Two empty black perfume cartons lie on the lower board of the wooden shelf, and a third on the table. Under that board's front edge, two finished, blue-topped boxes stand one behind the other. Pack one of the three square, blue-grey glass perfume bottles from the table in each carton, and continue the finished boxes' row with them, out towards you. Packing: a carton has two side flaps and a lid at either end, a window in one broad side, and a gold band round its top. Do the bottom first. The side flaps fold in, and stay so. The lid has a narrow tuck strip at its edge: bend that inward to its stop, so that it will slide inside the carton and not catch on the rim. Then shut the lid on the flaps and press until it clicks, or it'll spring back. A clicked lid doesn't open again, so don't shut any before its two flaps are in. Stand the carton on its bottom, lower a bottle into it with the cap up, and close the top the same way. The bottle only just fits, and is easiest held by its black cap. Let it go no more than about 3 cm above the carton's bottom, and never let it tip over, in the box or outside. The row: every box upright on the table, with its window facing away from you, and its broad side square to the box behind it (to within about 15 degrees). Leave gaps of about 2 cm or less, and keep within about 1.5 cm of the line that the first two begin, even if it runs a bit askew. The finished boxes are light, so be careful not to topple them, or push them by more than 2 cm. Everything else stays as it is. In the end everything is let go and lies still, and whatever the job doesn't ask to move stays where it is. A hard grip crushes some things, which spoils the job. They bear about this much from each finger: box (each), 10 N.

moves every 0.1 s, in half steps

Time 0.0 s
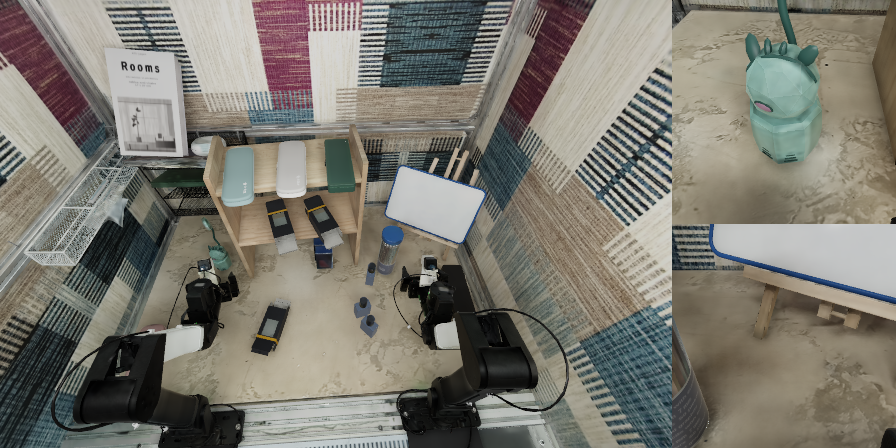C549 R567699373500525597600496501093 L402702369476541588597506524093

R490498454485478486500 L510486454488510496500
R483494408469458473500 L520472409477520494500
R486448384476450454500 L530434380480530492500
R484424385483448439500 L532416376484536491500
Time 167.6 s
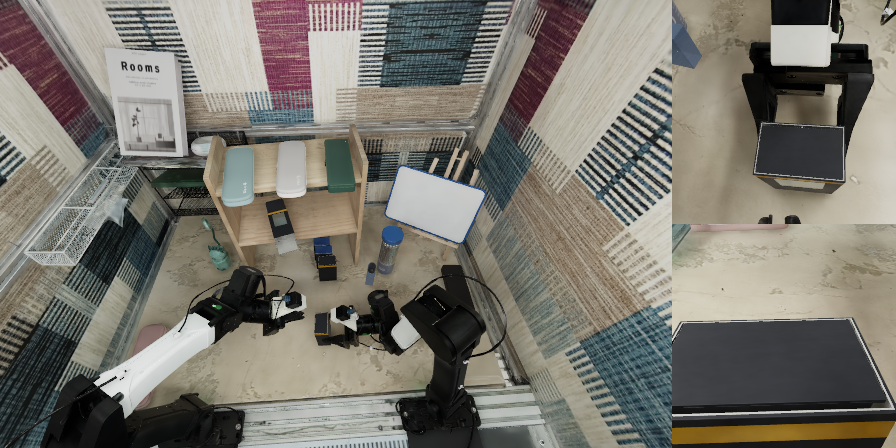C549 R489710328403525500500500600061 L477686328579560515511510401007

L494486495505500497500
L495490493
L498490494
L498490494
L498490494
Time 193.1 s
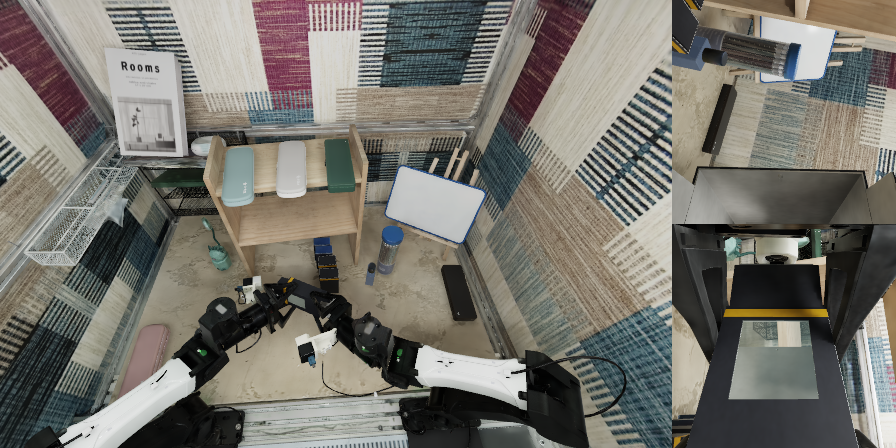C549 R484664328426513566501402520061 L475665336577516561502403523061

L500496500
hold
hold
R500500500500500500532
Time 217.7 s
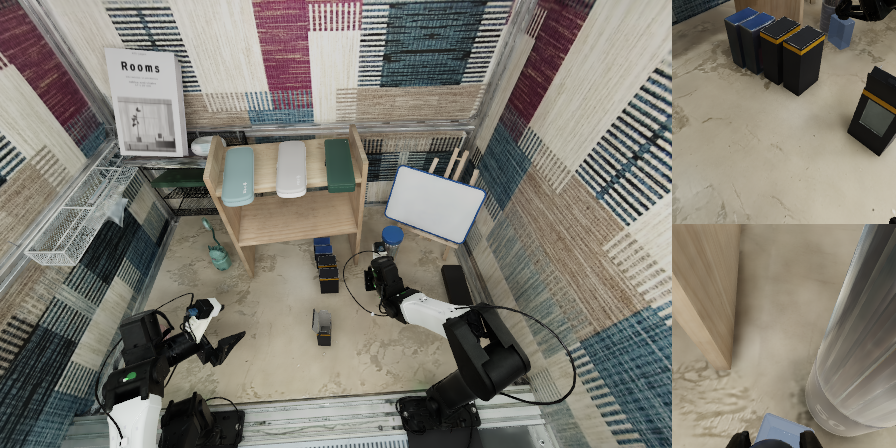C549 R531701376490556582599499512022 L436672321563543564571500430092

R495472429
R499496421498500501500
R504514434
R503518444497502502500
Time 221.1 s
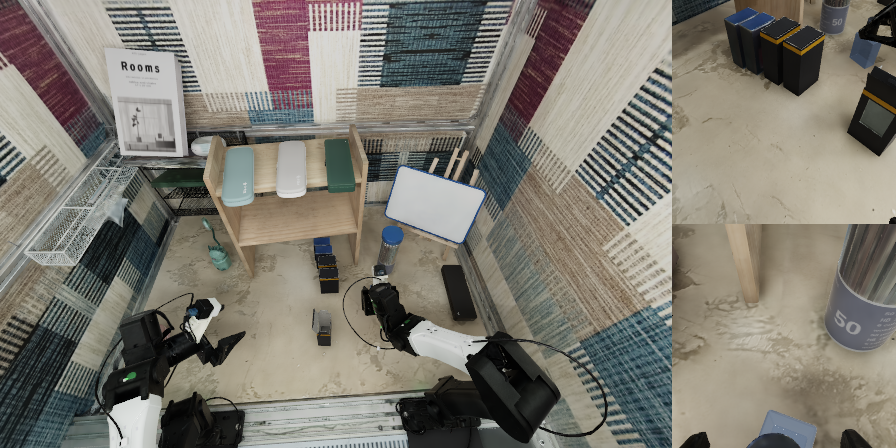C549 R529705359488555582599501514057 L436672321563543564571501430092

R505496489487492492500
R504494478475484485500
R501488477466462468500
R500482483461444454500
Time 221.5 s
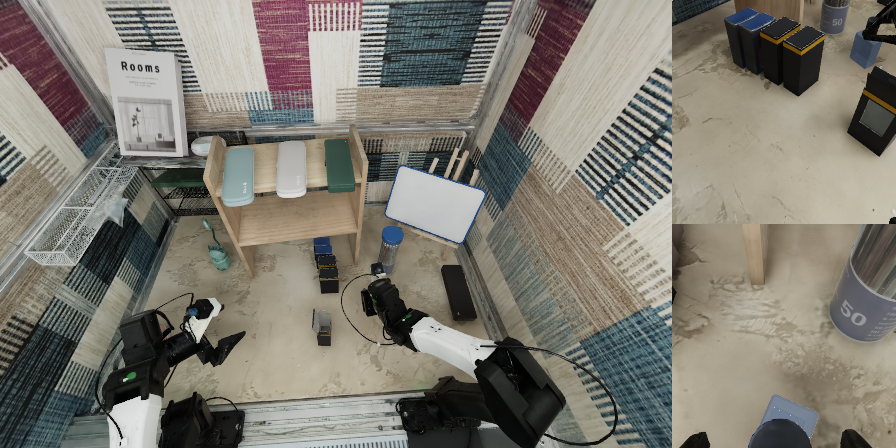C549 R529703357486564576597494523057 L436672321563543564571501430092

R502492482454428447500
R501504473449418443500
R498516462442408447500
R500522454439402454500
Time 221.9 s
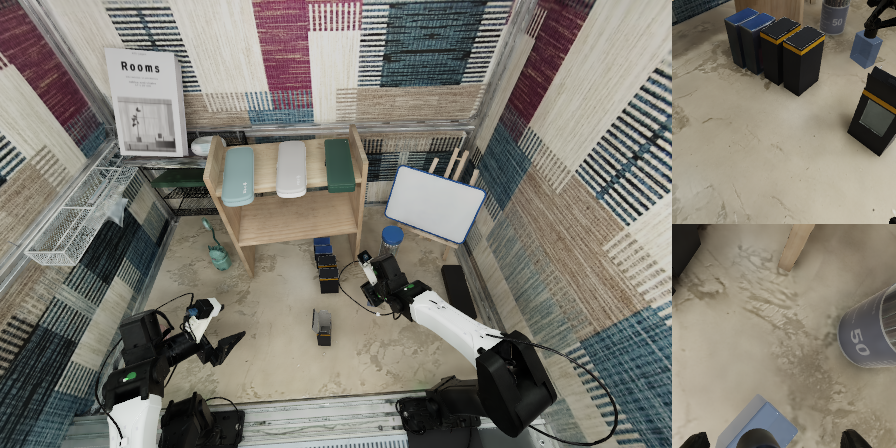C549 R529699360482581556580479556057 L436672321563543564571501430092

R502516450441398467500
R501508448441394477500
R498504462450394488500
R496500481459394497500
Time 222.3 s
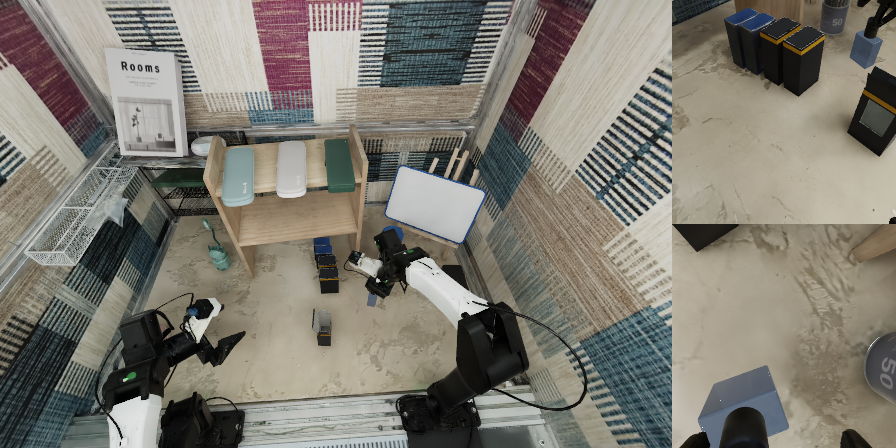C549 R529700361475593526544487589057 L436672321563543564571501430092

R496510476470420502500
R496520469477446506500
R496526455482468505500
R497528461485480506500
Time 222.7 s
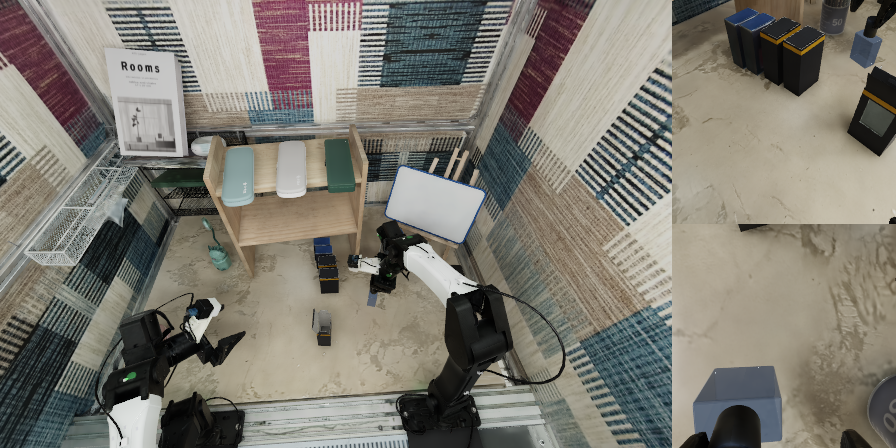C549 R529702361471595513521493598057 L436672321563543564571501430092

R498526465483488504500
R498520472486492505500
R497510478487496506500
R497506478489496505500
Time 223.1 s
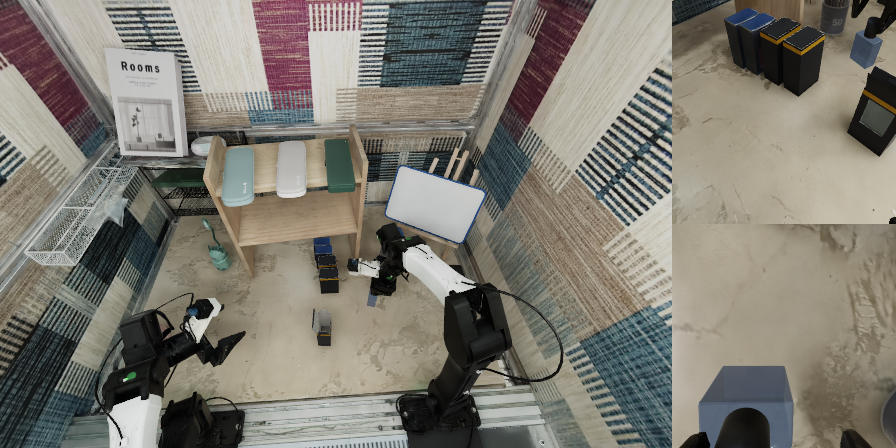C549 R529704360472595510518495598057 L436672321563543564571501430092

R497506478489496505500
R497506478489496505500
R500506478489498505500
R499508481489498502500
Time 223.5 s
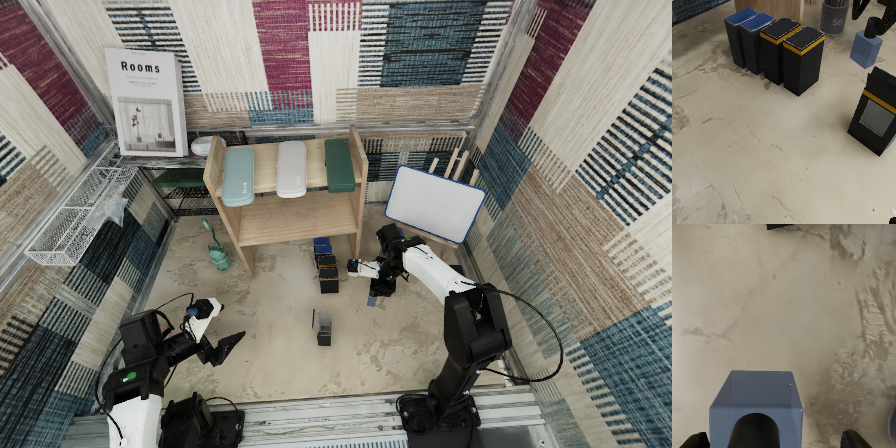C549 R528704359469595508517497599057 L436672321563543564571501430092

R501506487493500500500
R503504493
R503500498
hold
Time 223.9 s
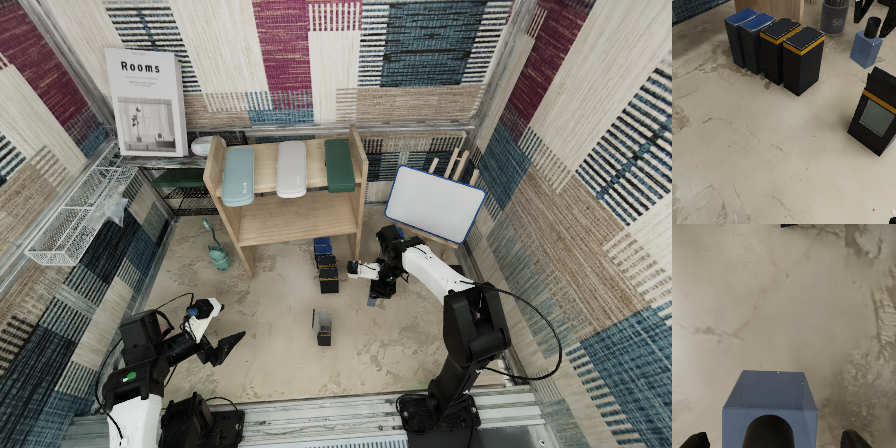C549 R528705357469595506516500599057 L436672321563543564571501430092

hold
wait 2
R501498502501500502495
R501498502501500502495
R501498502501500502492
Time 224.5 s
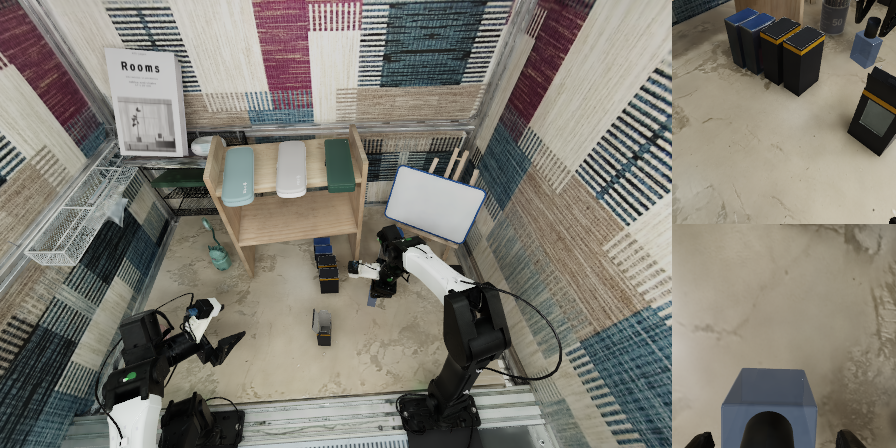C549 R529705358469595505517500599052 L436672321563543564571501430092

R498498501501500502492
R497498499501500502492
R497498499500500500492
R498498501500500500492
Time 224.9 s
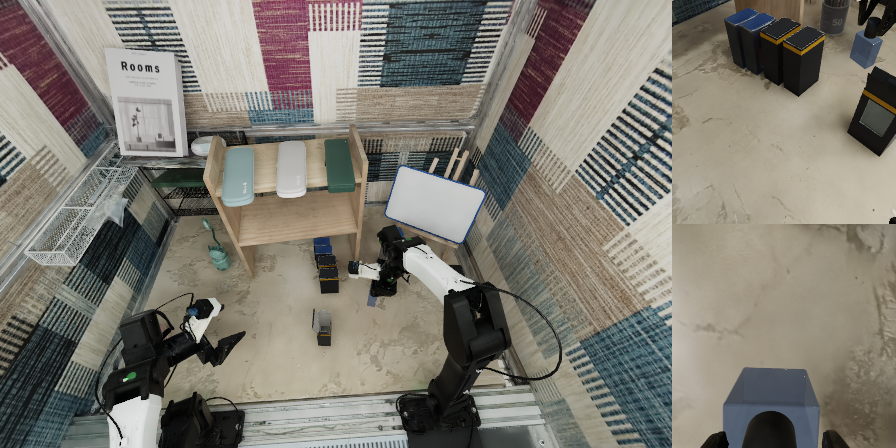C549 R529705357469595505517500599040 L436672321563543564571501430092

R498498501500500500492
R498496501503500501492
R498496501503500501492
R498498501502500499492
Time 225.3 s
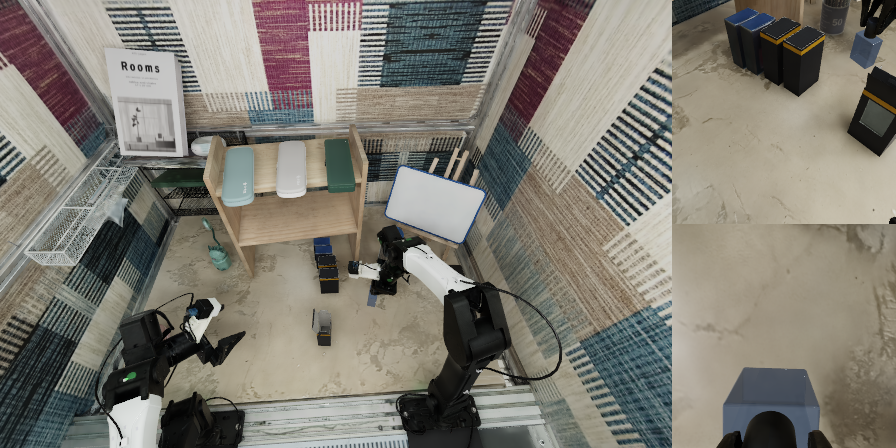C549 R529705357469595505517500599028 L436672321563543564571501430092

R500498500500500500492
R500498500500500500492
R501498502500500500492
R498498501500500500495
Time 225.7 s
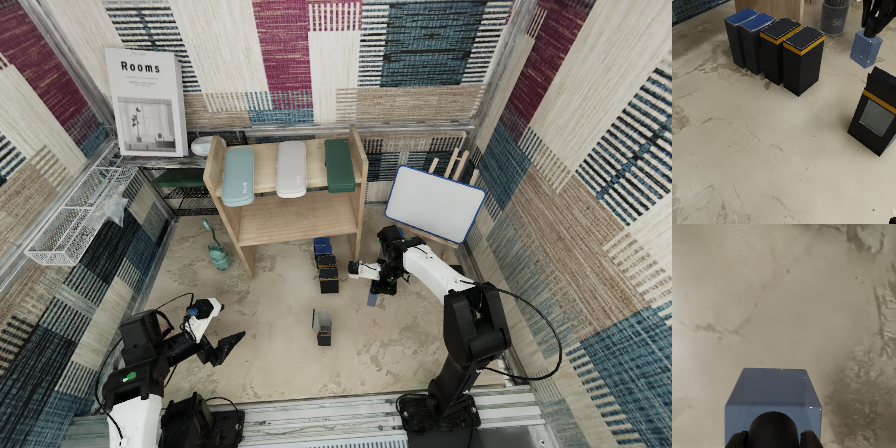C549 R529705357469595505517500599023 L436672321563543564571501430092

R499498503500500500495
R500460493498500501506
R500424483494498502500
R495386482496498508500
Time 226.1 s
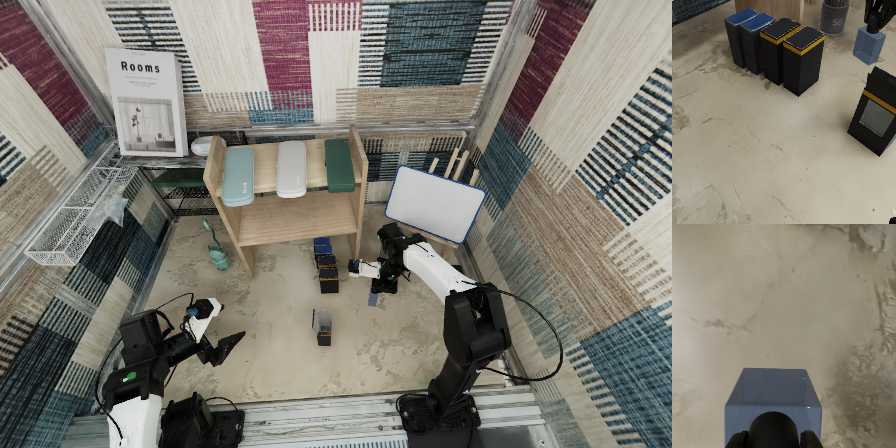C549 R529700357469595503517502599023 L436672321563543564571501430092

R491364480500500514500
R489362476502500518500
R487368475504500517500
R472390463506498513500
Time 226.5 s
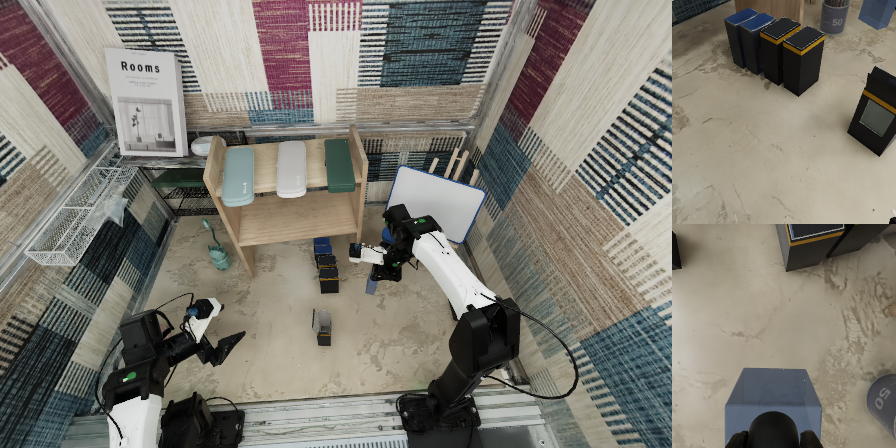C549 R526679356462592508516498599023 L436672321563543564571501430092

R457410447506498508500
R444442432505498504500
R435464426504496502500
R445482438505500497500
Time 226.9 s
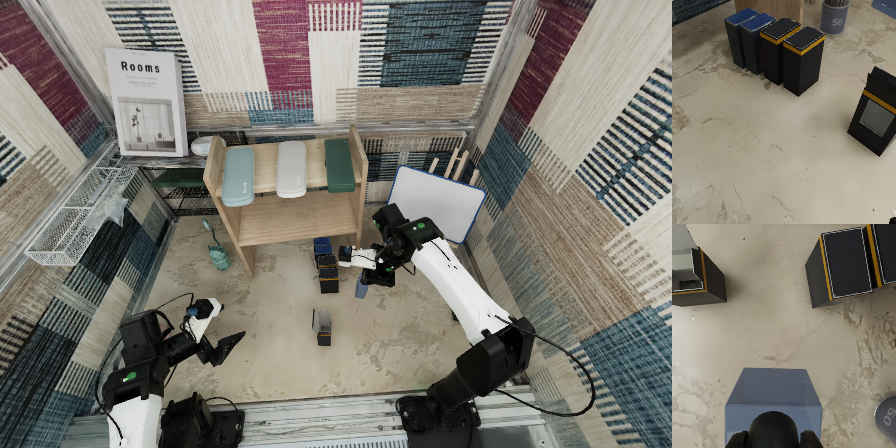C549 R517670345458590508511496599023 L436672321563543564571501430092

R452496443504504495500
R451500449507506495500
R451498453508506497500
R467494477510508500500
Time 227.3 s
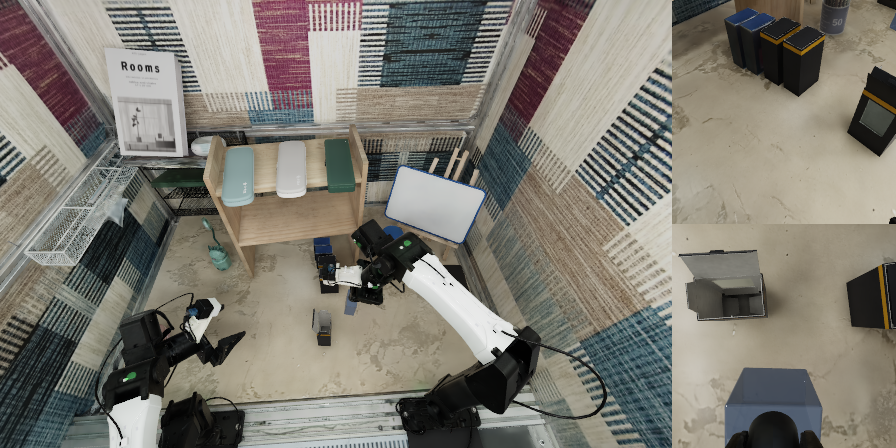C549 R509670334460592507508496600023 L436672321563543564571501430092

R474492486510508500500
R476496490508508502500
R471496483508504502500
R474496484507504503500
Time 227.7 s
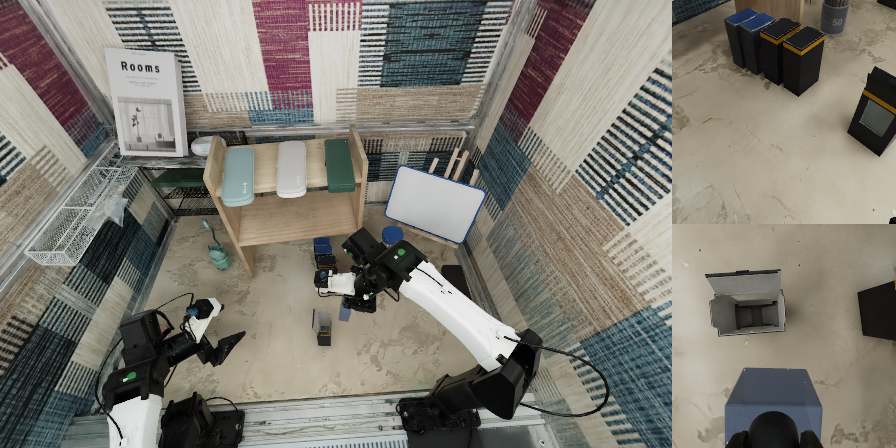C549 R505670330461592508509496599023 L436672321563543564571501430092

R479494490508504504500
R482494495508506504500
R482494495508504502500
R482494495508504502500
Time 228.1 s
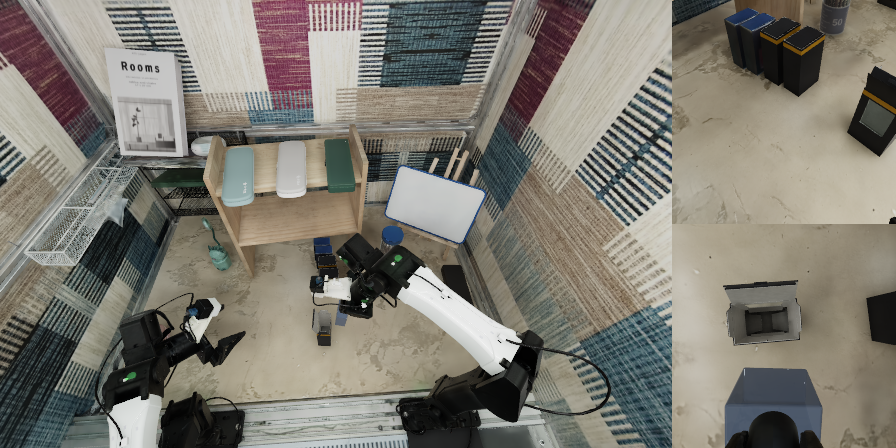C549 R503670327461592508510495599023 L436672321563543564571501430092

R483494497508502504500
R484492499508504504500
R487492502508504504500
R489492505508502504500
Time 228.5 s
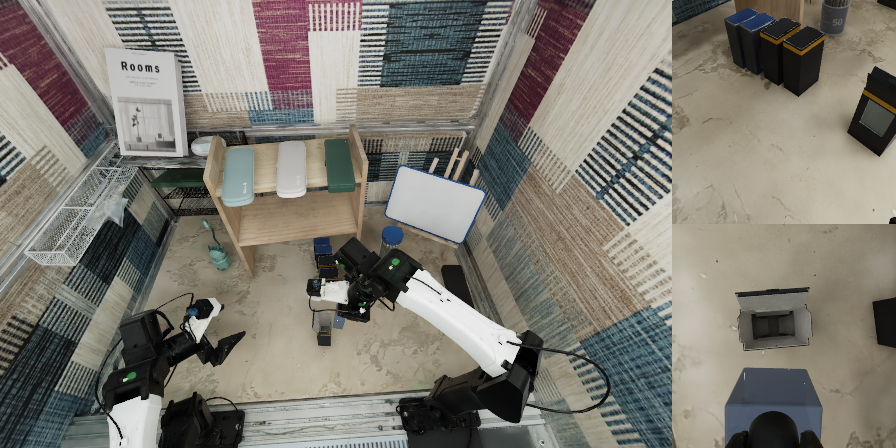C549 R501670325461592508510496599023 L436672321563543564571501430092

R491494508508502504500
R492494510509502503500
R494494509509502503500
R494494509508502504500
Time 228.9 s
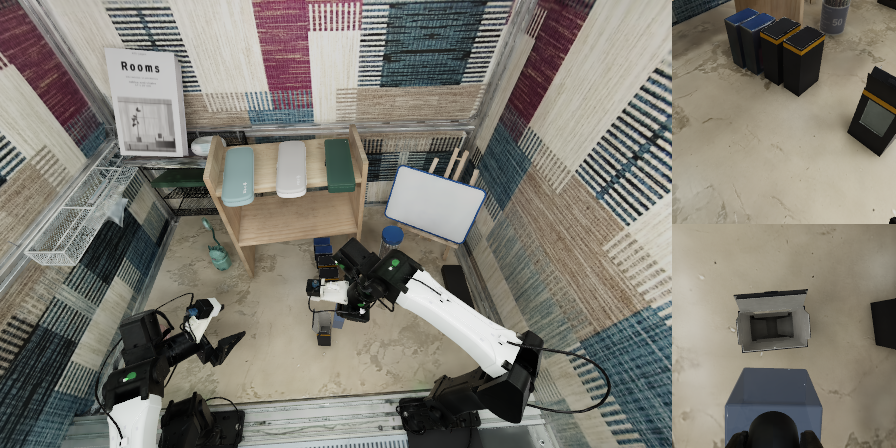C549 R501669326460591509510494599023 L436672321563543564571501430092

R495494506507502503500
R495496506
R496498505
hold
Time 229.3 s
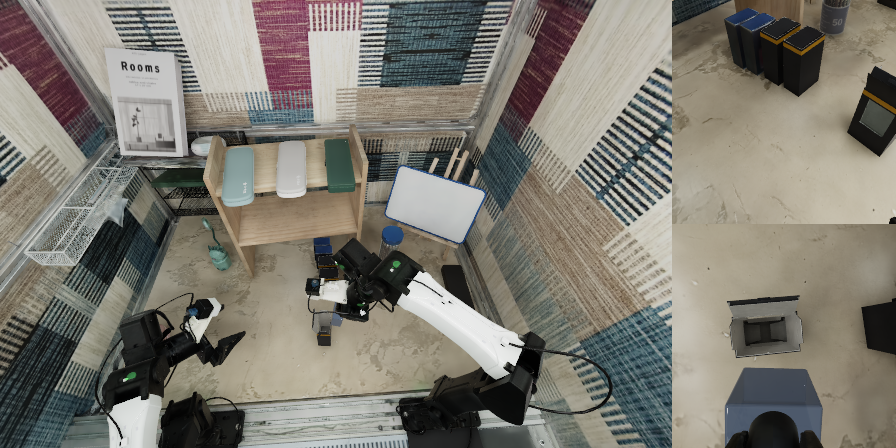C549 R501669326460591512511492599023 L436672321563543564571501430092

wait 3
R487504499499496498500
R474508498499490498500
R476508500499490498500
R470508502501490497500
